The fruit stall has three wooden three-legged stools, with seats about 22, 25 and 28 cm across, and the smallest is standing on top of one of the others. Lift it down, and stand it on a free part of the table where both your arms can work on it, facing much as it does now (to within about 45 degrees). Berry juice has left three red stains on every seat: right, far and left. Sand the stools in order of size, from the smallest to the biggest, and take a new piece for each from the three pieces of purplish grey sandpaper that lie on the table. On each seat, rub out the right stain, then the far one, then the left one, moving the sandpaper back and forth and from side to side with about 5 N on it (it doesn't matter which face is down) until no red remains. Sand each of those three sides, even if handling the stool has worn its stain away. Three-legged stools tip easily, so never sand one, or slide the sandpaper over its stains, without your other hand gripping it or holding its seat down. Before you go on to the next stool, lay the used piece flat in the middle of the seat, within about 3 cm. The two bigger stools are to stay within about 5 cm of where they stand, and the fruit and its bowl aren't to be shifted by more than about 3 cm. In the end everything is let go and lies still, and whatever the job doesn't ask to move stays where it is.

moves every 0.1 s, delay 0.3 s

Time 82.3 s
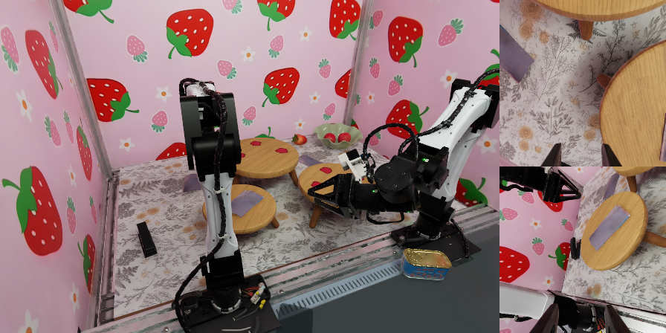C530 R537598387417532546552576539038 L469612441503597525580513442036

R519511524520492478500 L486520528509486494506
R519511524519492478494 L486520528509486494510
R520510525519492479500 L485519528509485494507
R519509525519492479493 L484518529509485494509
R519509524519492479495 L484519529509485494506
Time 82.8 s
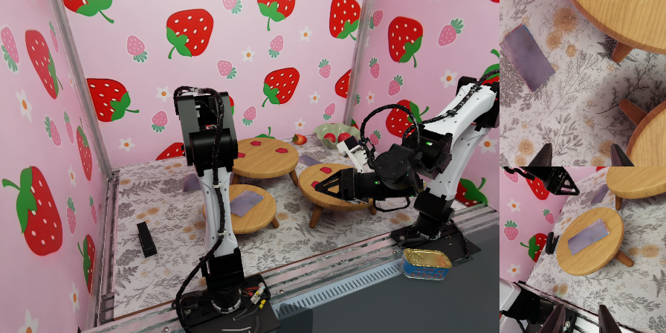C530 R543599395422541547563551558028 L464617450503594534589512457051

R519510524519493479493 L484519529509486494509
R519510524519493479495 L484519529510486494506
R520510525518493479493 L484518529510486494510
R520509525518493479500 L484518529510485494507
R520508525518492479494 L483517530510485494509
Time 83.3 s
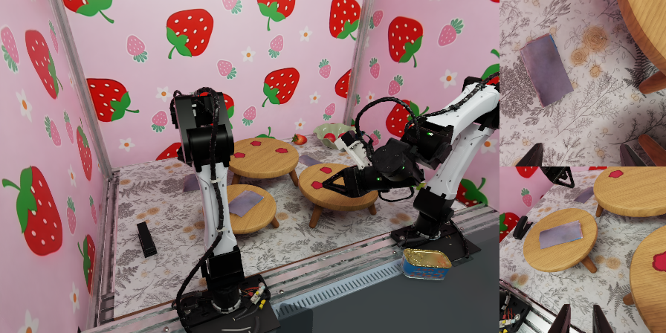C530 R549601403428548551566520573018 L458623460502590543596510474065

R521509524518492479500 L483518529510485495506
R520509523517493480495 L483517528510486495510
R518508521515494482500 L484514525509487496507
R515507519513495485500 L485512522508489496500
R511505513509497490500 L489508515507492498500
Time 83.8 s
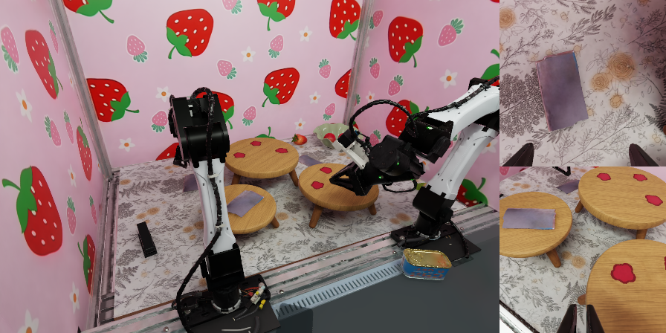C530 R556603411436552556560488579008 L453629469499586552599506491081

R510504511507497492496 L489506514506493498507
R508503510506498493500 L490504513506494499506
R509503512505499494500 L490507513505494499500
R509503512505499494500 L490507513505494499500
R509504511505499494500 L490506513505494499500
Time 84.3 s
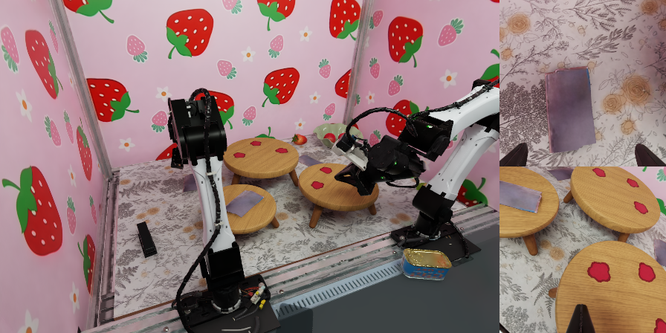C530 R559605416440554559552469580000 L450631474497583556600503501090

R508504510505499494500 L489504513506494499500
R507503509504499496500 L489502512505495500500
R506502508502500497500 L490500510505496501500
R504501506 L492499509504497501500
R502500504 L492498508504498501500
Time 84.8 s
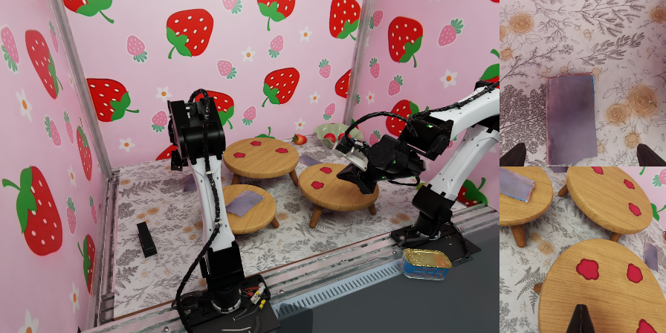C530 R561606418442554561547460579000 L449634477497582557600500506090

R502501503 L492499507504498501500
R502501503 L492499507504498502500
R502501503 L492499507504498502500
R502501502 L494500506503499501500
L496501503
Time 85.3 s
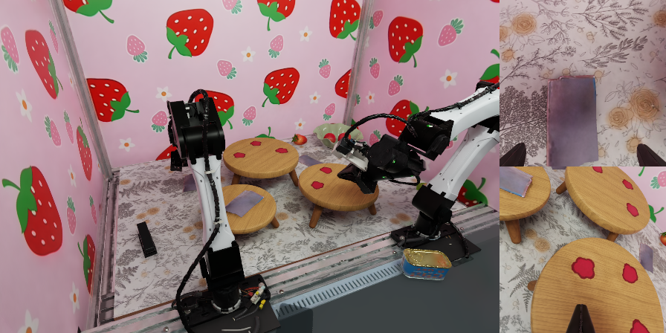C530 R562606419443554562546458579000 L448634477496581558600500507090

L498501501
hold
hold
hold
hold
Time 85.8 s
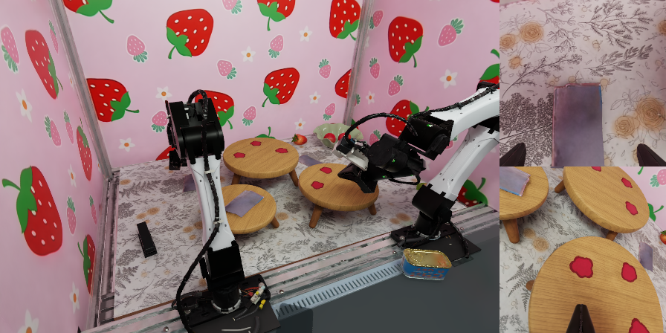C530 R562606420443554562546459579000 L447634479495579561600501508090

L500515501
L499528504
L499528503
L500533500
L500528499
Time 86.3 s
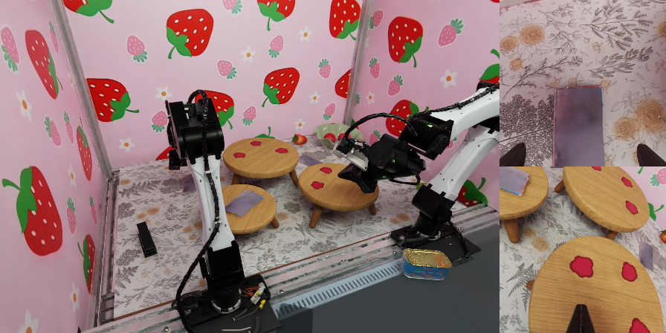C530 R562606420443554562546459579000 L446635480494578562600501508090

L500522501
L500522499
L501520498
L501518497
L501514497
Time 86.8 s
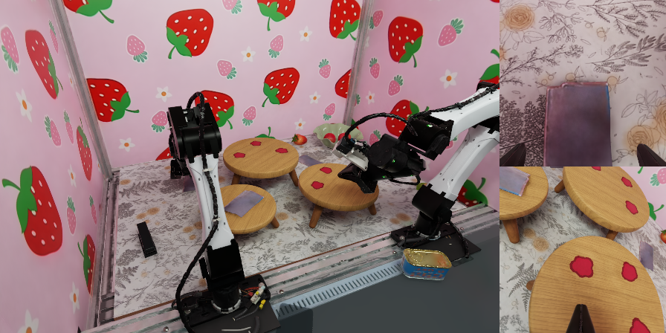C530 R562606420443554562546459579000 L446646481495579561600501508090

L501513497
L501513497
L501515496
L502517495
L502517495
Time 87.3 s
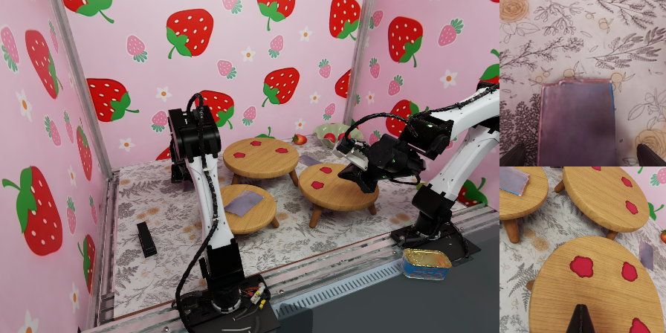C530 R562606420443554562546459579000 L446649481494579562600501508090

L502513495
L502511495
L502511493497500500500
L502512493497500499500
L502512493497500499500
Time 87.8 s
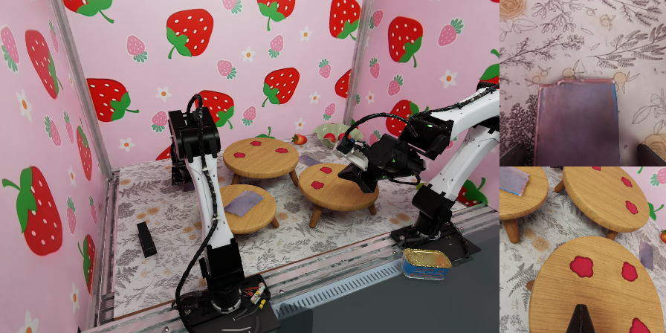C530 R562606420443554562546459579000 L446651481494578563600501508090

L502511493497500499500
L503511493496500499500
L503511492496500499500
L502511492496500499500
L502508494496500499500
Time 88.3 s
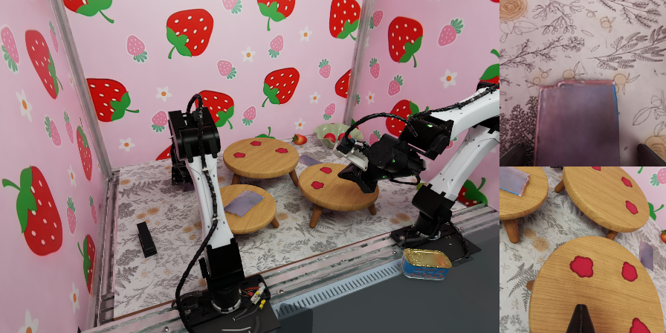C530 R562606420443554562546459579000 L446651482494577563600501508090

L502505496495500499500
L502505496495500499468
L502505496495500499468
L501505496496500500482
L501504496496500500490
